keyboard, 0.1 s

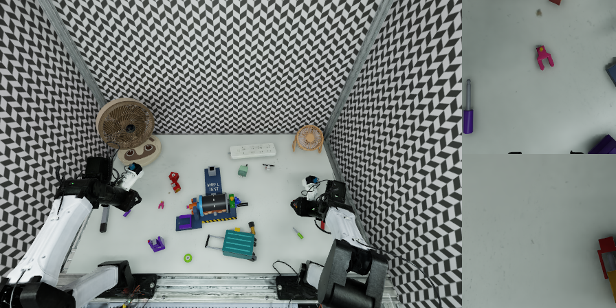R 251 784 386, -38 76 53, 91 40 9, 28. L -348 686 362, 17 91 38, 91 1 -42, 26. Camera 871, -1 77 64, 100 1 0

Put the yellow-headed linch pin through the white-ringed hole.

R> d6 f3 s4 i1 q1 l3 x1 L> x1
